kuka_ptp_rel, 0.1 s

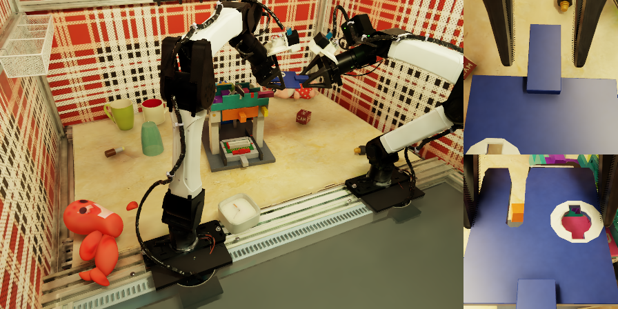R joints 8 51 56 -47 -49 -49, 212 -144 286, 38 81 -45, 93 -31 21, 37. L joints -47 103 112 -65 31 57, 236 -67 296, -6 -69 -72, -92 31 -22, 81. Camera -517 394 640, 75 -32 -58, -39 -92 0

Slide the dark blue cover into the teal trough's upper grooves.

R: PTP_REL {A1 -0.01, A2 0.06, A3 0.02, A4 0.01, A5 0.00, A6 0.00}
R: GRIP(0.0)
L: GRIP(40.1)
